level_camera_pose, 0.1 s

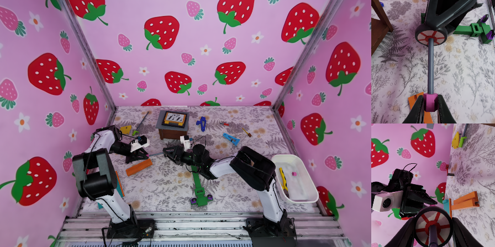R -101 754 434, -94 7 33, 11 99 11, 49. L -206 762 418, 73 68 6, 15 -8 -98, 17. Camera 885, -1 77 64, 100 1 0
R475688359406507533511599511049 L448690354573568506515492402017

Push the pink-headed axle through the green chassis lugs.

R473689358406507533511599510047 L448690355573568506515492402000
